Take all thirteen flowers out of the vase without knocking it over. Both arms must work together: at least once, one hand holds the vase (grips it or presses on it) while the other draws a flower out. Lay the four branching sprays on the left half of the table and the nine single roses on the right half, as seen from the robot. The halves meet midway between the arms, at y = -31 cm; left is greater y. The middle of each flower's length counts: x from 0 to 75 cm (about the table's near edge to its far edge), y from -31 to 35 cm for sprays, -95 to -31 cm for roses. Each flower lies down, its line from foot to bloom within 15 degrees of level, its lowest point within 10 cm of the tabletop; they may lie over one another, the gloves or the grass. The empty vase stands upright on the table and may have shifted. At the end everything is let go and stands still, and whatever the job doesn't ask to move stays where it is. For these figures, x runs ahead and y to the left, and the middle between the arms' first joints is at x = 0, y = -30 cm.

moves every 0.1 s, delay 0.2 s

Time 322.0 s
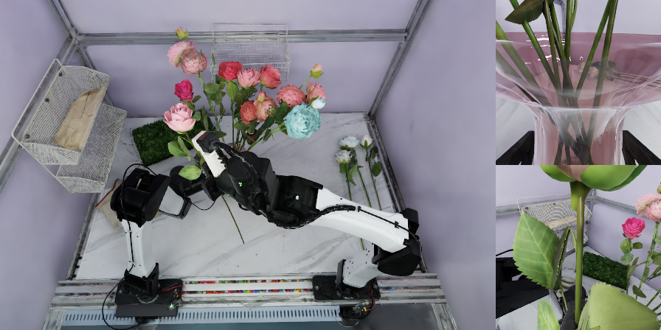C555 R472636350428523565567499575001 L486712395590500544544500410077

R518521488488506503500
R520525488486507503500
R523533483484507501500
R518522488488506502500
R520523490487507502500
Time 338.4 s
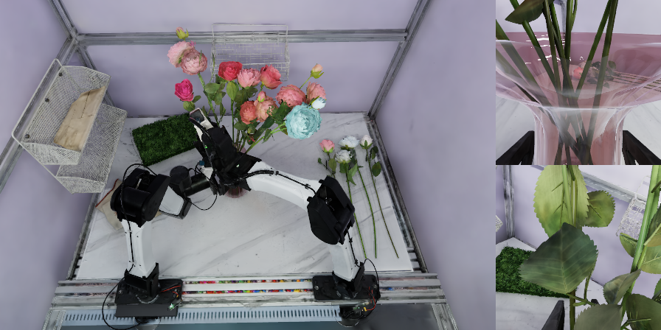C555 R466671410465519592588472540014 L486712395590500544544500410077

R501499500500500500494
hold
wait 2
R496488501
R492477502
R488458499503500502500
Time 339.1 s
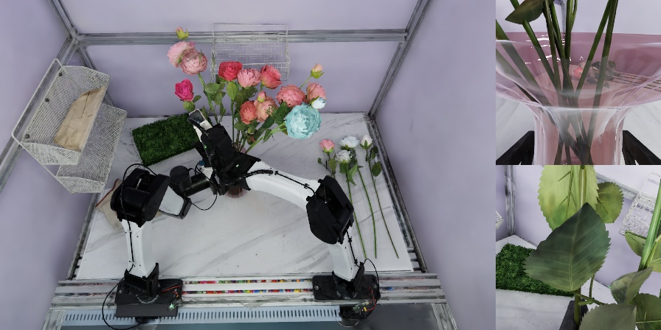C555 R465670410465520591587472540001 L486712395590500544544500410077

R487447495506501503500
R491442484510501504500
R493442474513501505500
R498444464515500506500
R505433459518501509500
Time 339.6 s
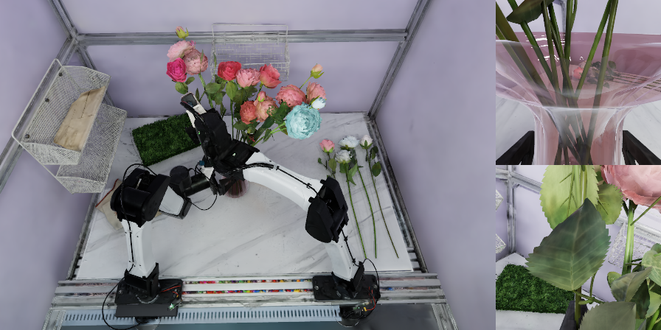C555 R461653409464512593589473538001 L486712395590500544544500410077

R514419455520502513500
R518428466516502513500
R521427466515502514500
R523430466513502513500
R523430460513502512500
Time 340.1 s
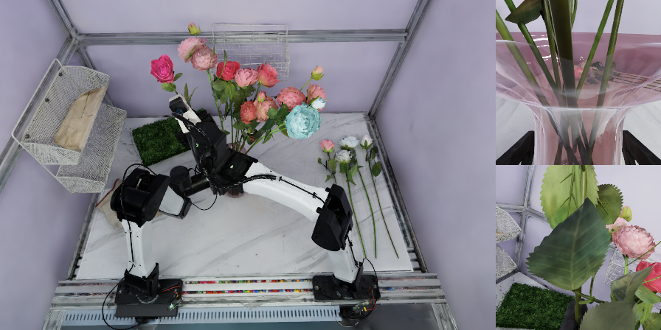C555 R461635396462493592590474535001 L486712395590500544544500410077

R526430453513501512500
R525443464510502510500
R530443464510502510500
R525461477507503507500
R518475484504502504500
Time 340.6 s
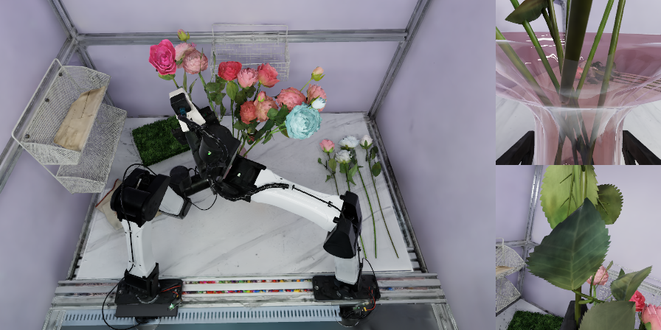C555 R465615383463478590592480533001 L486712395590500544544500410077

R513485490502502502500
R510491493
R510491493
R509491493
R509491493
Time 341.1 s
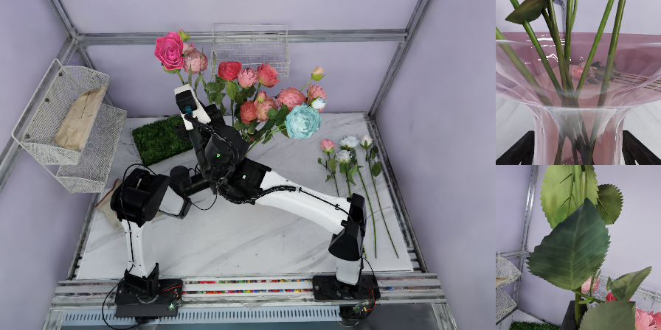C555 R467611381466475591594482530001 L486712395590500544544500410077

R507492495
R504496497
hold
R497505501
R497505501
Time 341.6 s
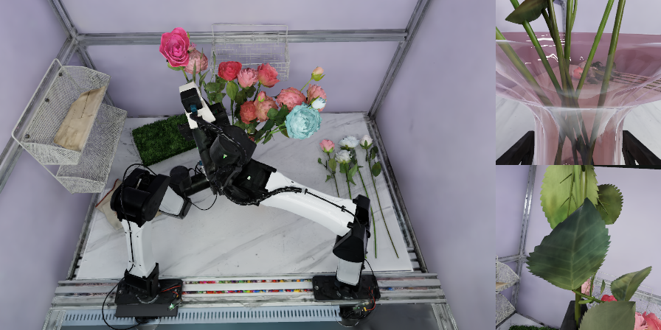C555 R471608379467473590594483529001 L486712395590500544544500410077

R497504501
R498502501
R498502501
R498502501
R498502501
R498502501
R498502501
R504499494495499501500
R509497487491498503500
R521496477488496506500
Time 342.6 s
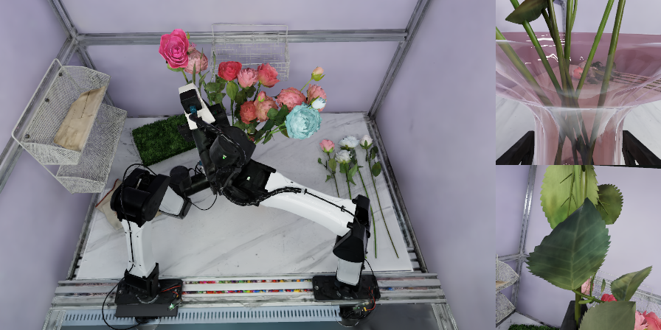C555 R470609379467474591594483529001 L486712395590500544544500410077

R535489470487494511500
R544485469487494514500
R546491471487495515500
R540502473487495513500
R534514475487495510500
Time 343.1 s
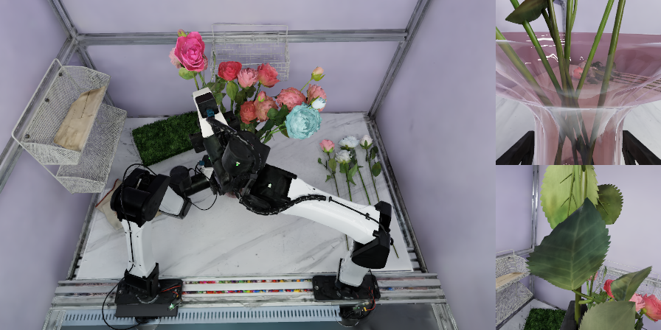C555 R482605367461482591592499539001 L486712395590500544544500410077

R521515483490496506500
R524513485490497507500
R529512484489497509500
R536514480488496510500
R531508484491497509500
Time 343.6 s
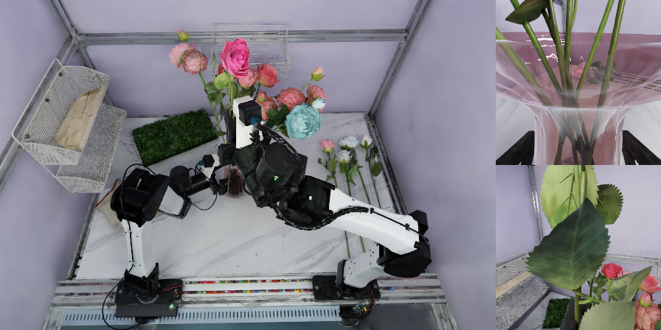C555 R491609359457489590589511544001 L486712395590500544544500410077

R533508487491498509500
R533514488489499508500
R535521487488499507500
R527517490490499505500
R531517494490501506500
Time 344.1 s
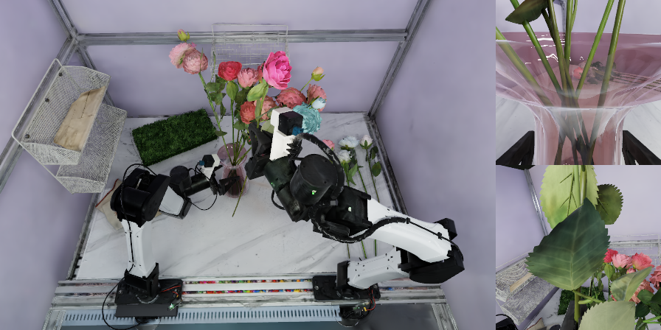C555 R507611352453494588584528546001 L486712395590500544544500410077

R532521495489501505500
R536527495487501505500
R528521496490501503500
R529522500489503503500
R529528504488504501500
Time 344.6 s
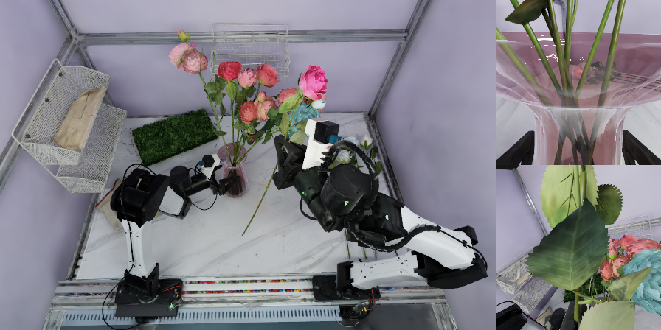C555 R520616349453499588580541543001 L486712395590500544544500410077

R533535506486504500500
R525528505489503500500
R524528506488502500500
R523531509487503499500
R520532510488503497500
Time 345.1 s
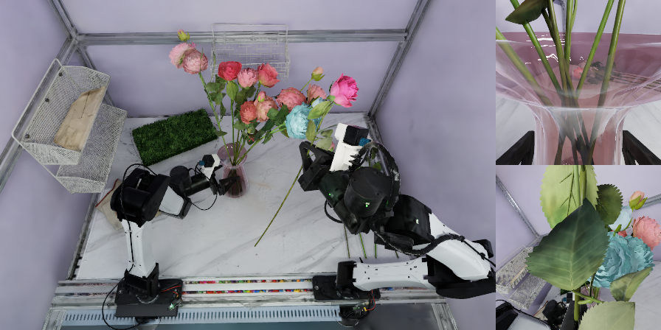C555 R532622351458507590580549534001 L486712395590500544544500410077

R518534510487501497500
R517534510487500497500
R517535513486501496500
R514536512486500496500
R512538514485499495500
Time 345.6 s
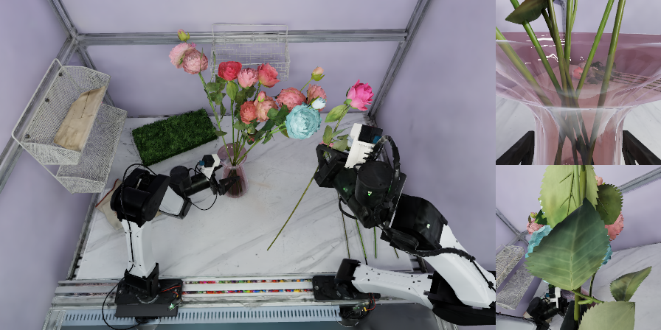C555 R543632357467521592584550519001 L486712395590500544544500410077

R512540517485499495500
R504528510489497496500
R501529512489495495500
R502531516488496494500
R510536522487500492500
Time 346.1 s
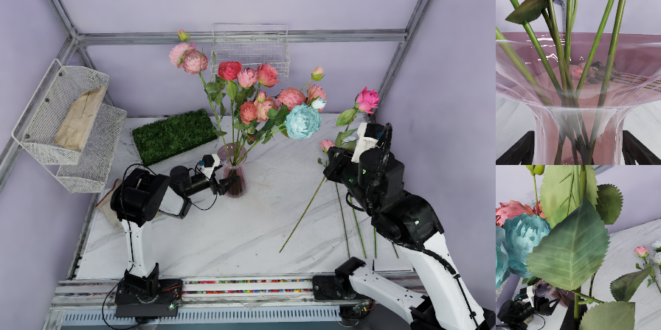C555 R549644363472536589587548508001 L486712395590500544544500410077

R508539523486499491500
R507540523486498491500
R508539523486498491500
R506528516490499493500
R506527515491498493500
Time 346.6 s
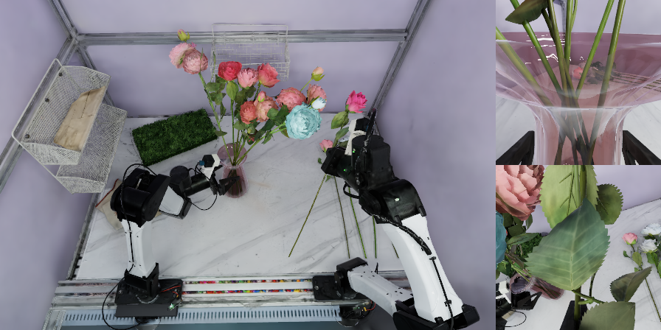C555 R555660375482556581592538495001 L486712395590500544544500410077

R508529517491499492500
R510536523488499490500
R507530519490499492500
R507530518490499492500
R508530518491498492500
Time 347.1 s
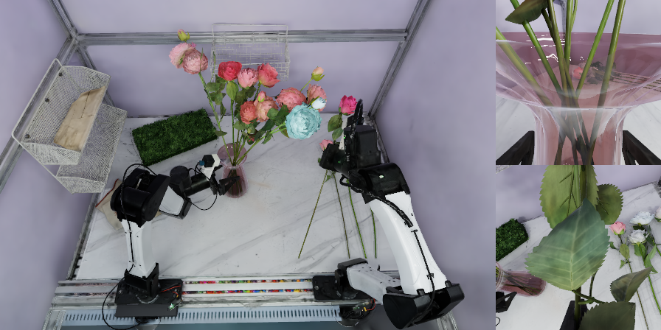C555 R557670381487567573595529490001 L486712395590500544544500410077

R509536523489499491500
R507529518491499493500
R506529518491498493500
R508529519491498493500
R509535523489498492500
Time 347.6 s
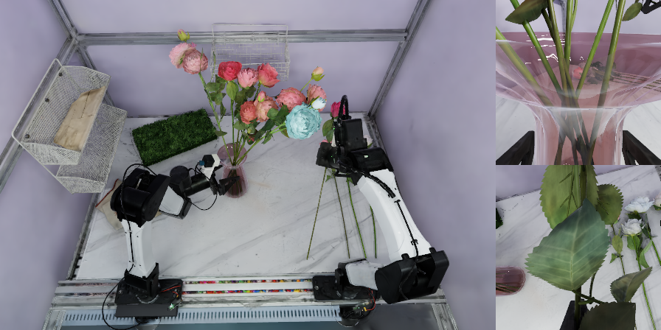C555 R559682387491577563597520489001 L486712395590500544544500410077

R507527519492498493500
R507524519493497493500
R507522520494497494500
R508530524491497493500
R507523519493498494500
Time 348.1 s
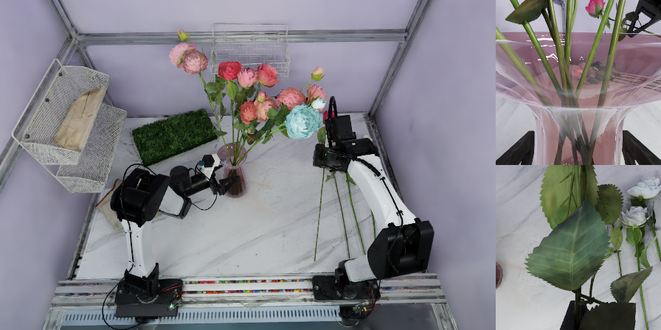C555 R560696393496586550599511491001 L486712395590500544544500410077

R507524518493497494500
R507525517493497495500
R508532521491496495500
R507527516493497496500
R506528513492497496500
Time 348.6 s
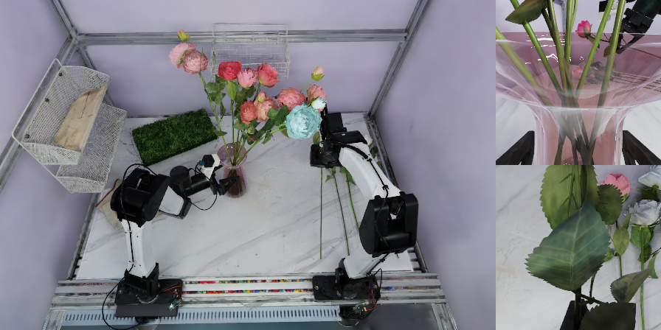C555 R561709400499593538600504494001 L486712395590500544544500410077

R505528512492496497500
R505536515490496497500
R505530511492497498500
R504532508492497499500
R502530507493497500500
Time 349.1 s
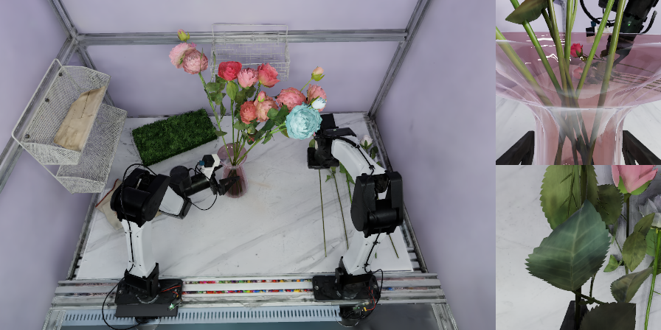C555 R562724404501597525600499498001 L486712395590500544544500410077

R502533508492497500500
R502526506493498500500
R502522504495499501500
R502517504496499501500
R502518504497499501500
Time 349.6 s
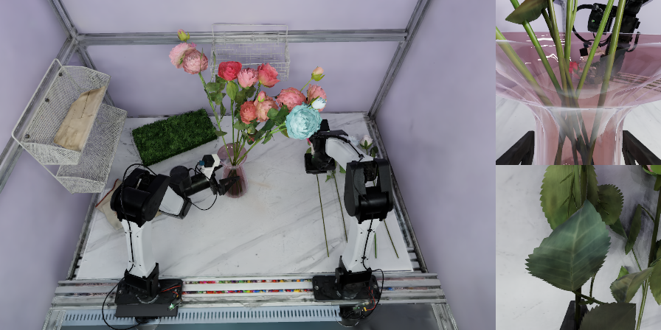C555 R562734405502599517600498501001 L486712395590500544544500410077

R502520502495499501500
R503517501496500501500
R503515500496500501500
R503513500497500500500
R503514499496500500500
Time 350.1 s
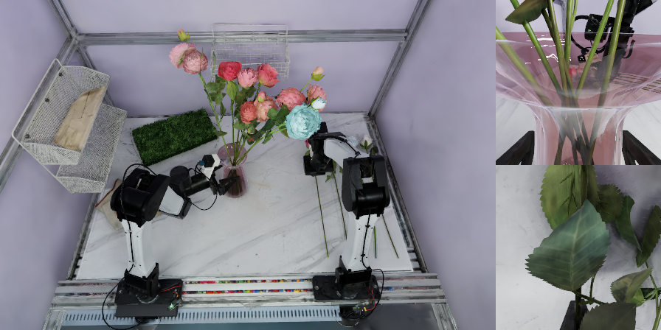C555 R562740406501599516600499502001 L486712395590500544544500410077

R503515497496500500500
R503516496495500500500
R503513496496500500500
R503512495496500500500
R503510494496500500500
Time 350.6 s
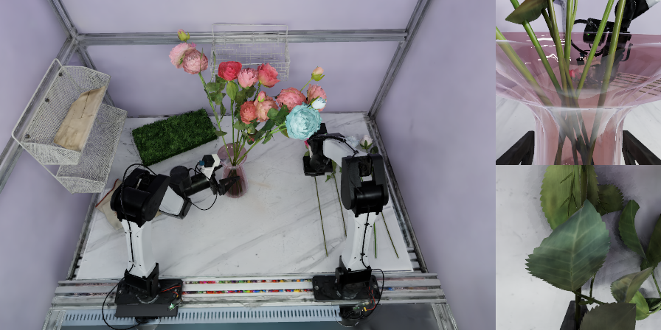C555 R562742407501599516600499502001 L486712395590500544544500410077

R503510493495500500500
R503510492495500500500
R503510492495500500500
R503509493495500500500
R502506494496500500500
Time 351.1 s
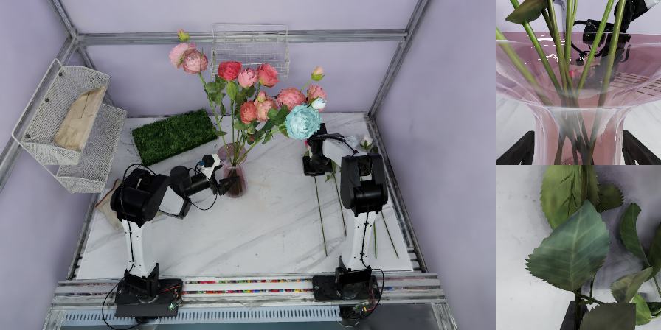C555 R562743407500599515600499502001 L486712395590500544544500410077

R501503496
R500500497
hold
hold
hold
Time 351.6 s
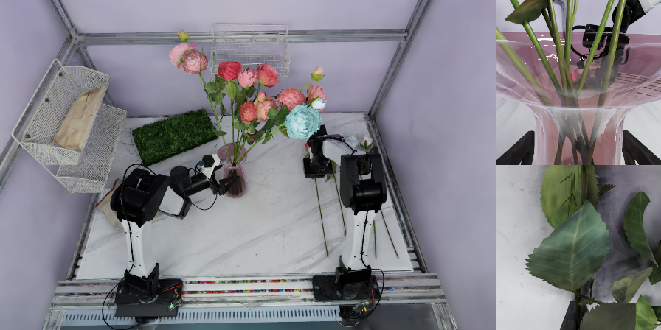C555 R562745406500599513600499502000 L486712395590500544544500410077

hold
hold
R500499501500500500526 L499500500500500500518
R500499501500500500526 L499500500500500500518
R500499501500500500517 L498496500502500500512
R500499501 L498484501508500498500
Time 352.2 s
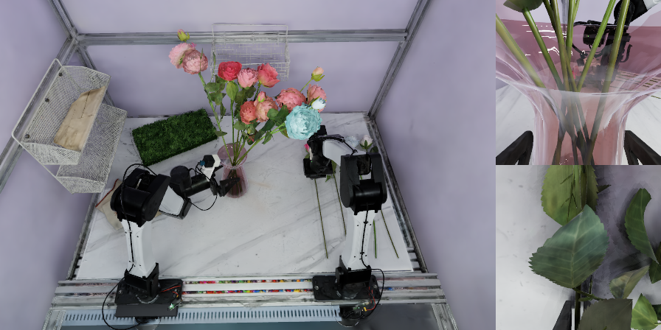C555 R562745406500599512600499502026 L486716395590505544544494410093

R499485500503499502500 L493474499512501497500
R498472498505497503500 L488471496512501497500
R494459494509494505500 L479467491512501499500
R490448491514492507500 L473460489513502500500
R488451491514492507500 L475453490516503500500
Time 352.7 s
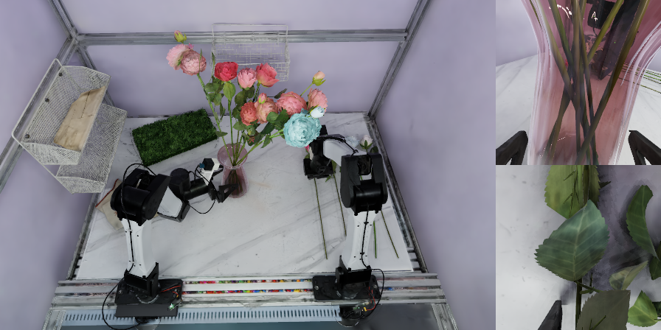C555 R562739404497599515600502505026 L481721392589512544546486412093

R482461491515491508500 L473454488516504503500
R477473490515490509500 L470460483512505507500
R477481490514491509500 L470464482511505508500
R469481492518489510500 L472460487507500503493
R462480495523487512500 L475461490502495498493
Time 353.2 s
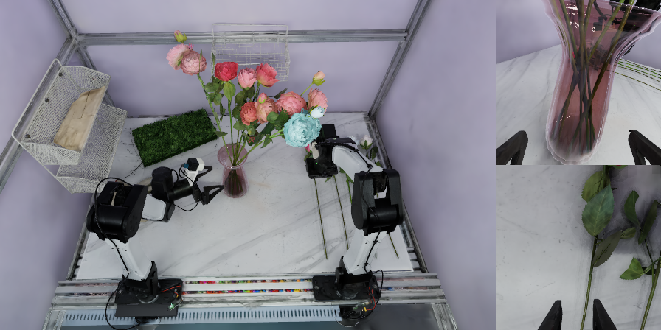C555 R558729397488596525599509514026 L469713388588516546547490413093

R459482494525487512540 L483454498499492495486
R459482497525487513540 L490442508500490493486
R465481505523490511540 L496441514503490494486
R466480506523490512530 L500436521504488494486
R466480505523490512520 L504434523503486494486
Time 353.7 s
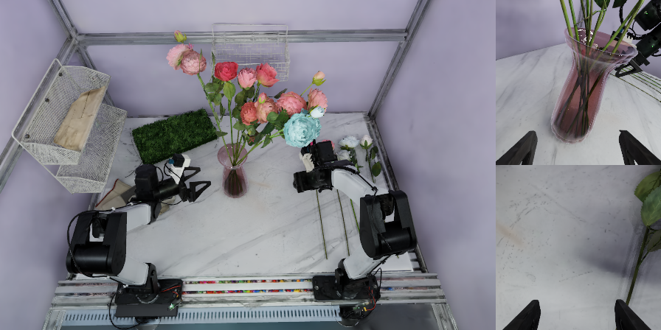C555 R546729389472588539594517530074 L462704386583520552555477420071

R468480503522490511506 L506434521505488494486
R466477503523489513500 L505432520504485493486
R463474503526487514500 L504432518502483492486
R461472501527485515500 L505434515501481491490
R460469501528484516500 L503434512501480490500
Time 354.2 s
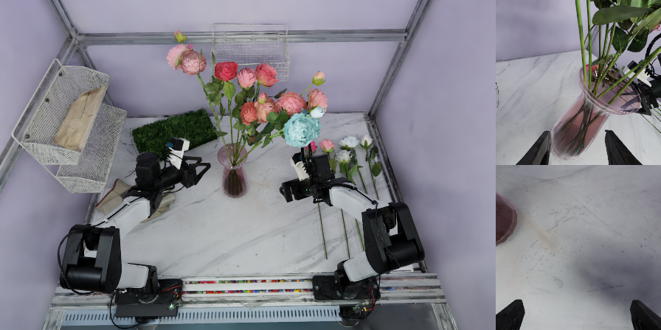C555 R537729386458576549588520544094 L465693391576524561565463434044

R462464504529484517500 L503444516503481491500
R463461505530483518500 L505452520504482491500
R465458505530482518500 L503456519508487493500
R466457505530482517500 L500458516511491494500
R468460504529481516500 L497456512514495495500
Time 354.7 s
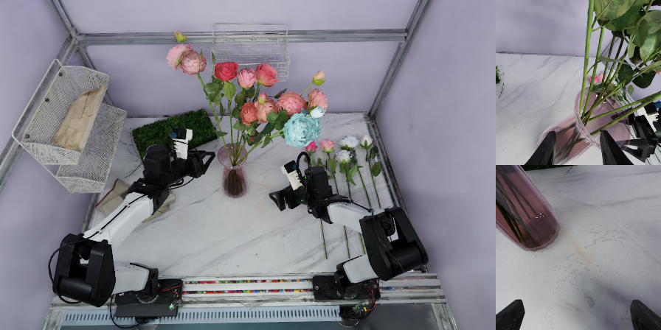C555 R526725383438555555574521563094 L469687394565530570574452453040

R470462502528480516500 L498453510516497496500
R473463502527480515500 L499452509517498496500
R476463502526482514500 L501451508518499496500
R481465501523485512500 L501455507517499496500
R484468501520488510500 L500462505515500497500
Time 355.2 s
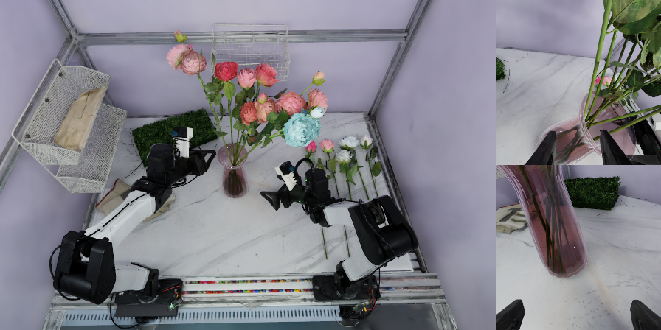C555 R516719384419532550556515582094 L468686396562530573575451456040

R486471503517491509500 L500469503512500497500
R487474505516492508500 L501478501509500498500
R488475506515493507500 L501487500506501499500
R488475506514494507500 L500495500503500500500
R489476505513495506500
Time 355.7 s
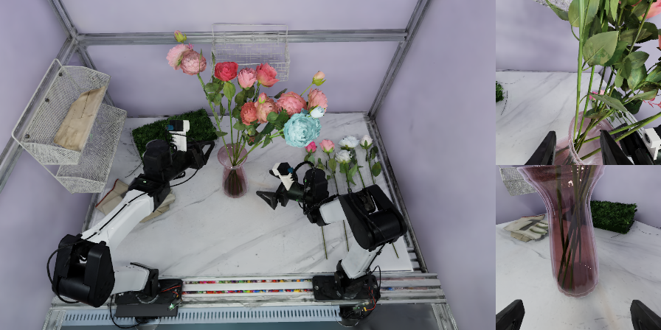C555 R512716385412520543546509588094 L468676397562519576574454451040

R492479505511496505500
R495482503509497504500 L500503500
R496484502508498504500 L500503500
R497485502507499503500 L500503500
R497486502506499503500 L500503500
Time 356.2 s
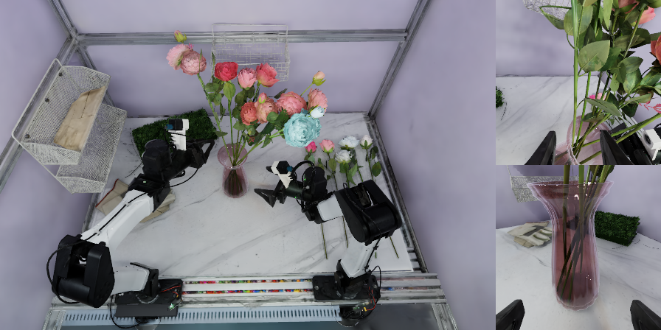C555 R510714386410515541542505590094 L468676397562518576574455450040

R497488502505499503500 L500503500
R498491502504499502500 L500503500
R498495501 L500503500
L500503500
L500503500
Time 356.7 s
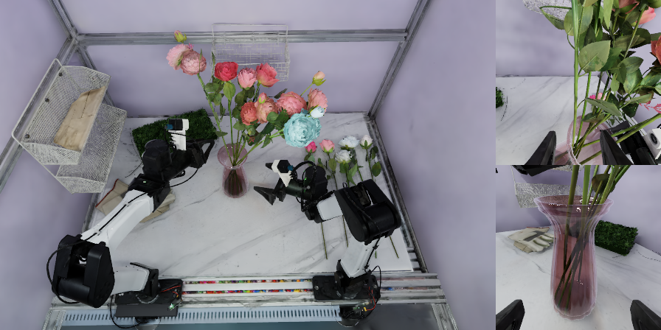C555 R510710387409510541541500591094 L468676397562518577574455450040

R500502499 L500503500
R500502499 L500503500
R500502499 L500503500
L500502500
L500503500
L500502500
L500502500
L500502500
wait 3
R490507501499500501500
R480511503500500502500
R469510509502501504500
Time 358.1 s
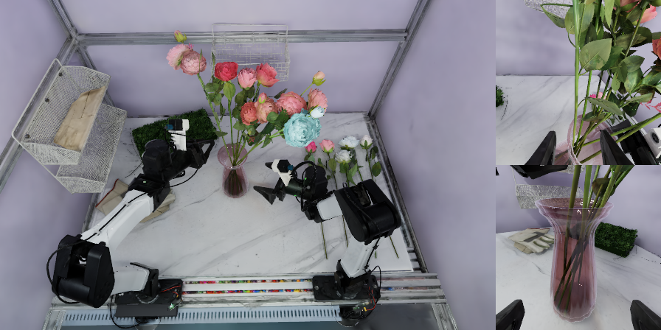C555 R509710386409510541541501591094 L468676397562518576574455451040

R465500518505503506500
R472489521507505507500
R476483522508505508500
R481484520507505508500
R481487519506505507500
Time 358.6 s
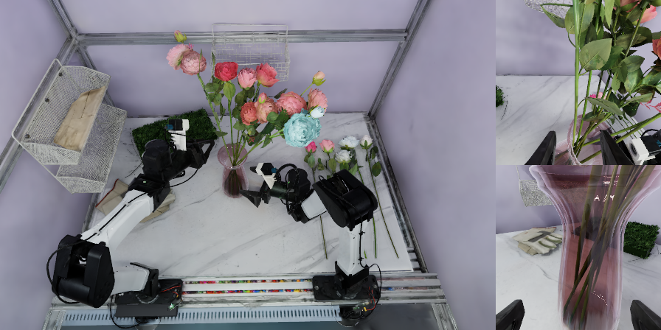C555 R495716388407508537537504593094 L468676397562518576574455451040

R487490514505505506500
R490490513505504505500
R492490512504504505500
R491489512504503505500
R492491510504503504500
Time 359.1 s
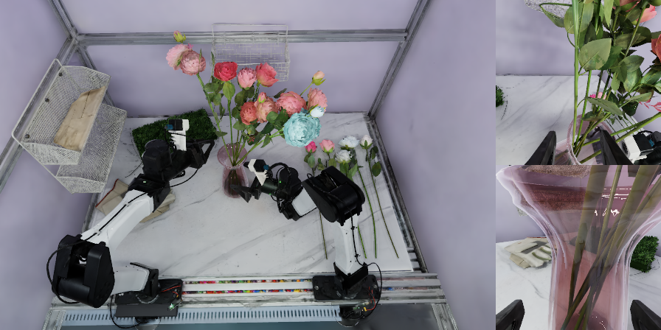C555 R489715392408501539539503592094 L468676397562518576574455451040

R493492509504503504500
R493493508504503504500
R493493508503503504500
R494493508503503504500
R497493507503502503493
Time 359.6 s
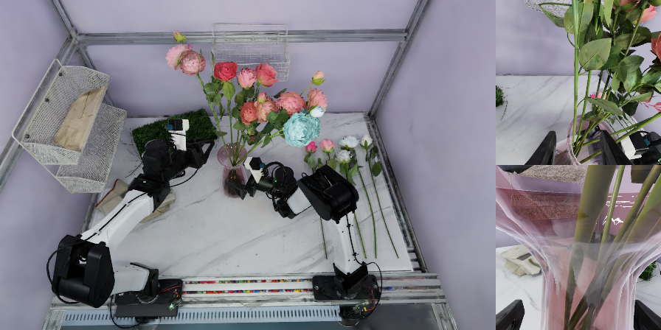C555 R485714394408498540540503592094 L468676397562518576574455451040

R499494505503502502493
R500496504502502501486
R500496503502502501486
R499496502502501501486
R499497501502500501486
